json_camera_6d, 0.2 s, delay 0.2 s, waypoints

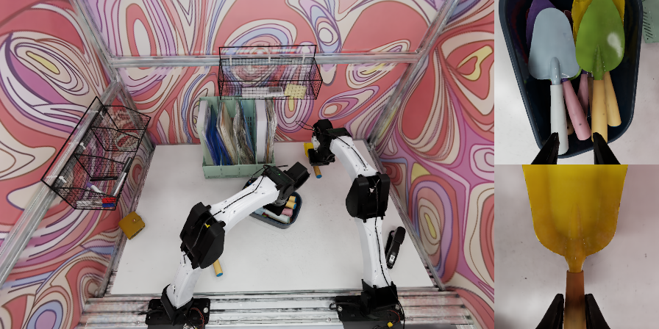R 305 -5 1019, 1 38 92, 100 -5 1, 20. L 105 142 843, 4 36 93, 49 -82 29, 31. Camera 872, -2 -63 -78
{"right": {"position": [0.305, -0.005, 1.019], "rotation": [-0.052, -0.922, 0.385, 0.999, -0.053, 0.006], "gripper": 0.020}, "left": {"position": [0.105, 0.142, 0.843], "rotation": [-0.871, -0.446, 0.208, 0.490, -0.821, 0.292], "gripper": 0.031}}

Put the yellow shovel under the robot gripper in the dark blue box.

{"right": {"position": [0.299, 0.002, 0.980], "rotation": [-0.131, -0.880, 0.456, 0.991, -0.126, 0.041], "gripper": 0.007}, "left": {"position": [0.084, 0.148, 0.819], "rotation": [-0.864, -0.459, 0.209, 0.504, -0.801, 0.323], "gripper": 0.031}}
